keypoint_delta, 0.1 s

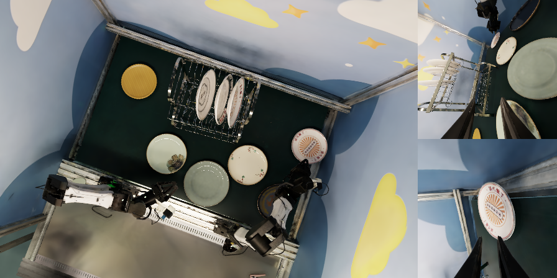R 447 1373 -16, 49 54 68, -28 84 -46, 26. L -153 1261 -115, 88 21 43, 1 89 -45, 42. Camera 1457, 0 100 7, 100 0 0

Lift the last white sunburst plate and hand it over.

R492516495494517495485519486 L500500500500504498500496502
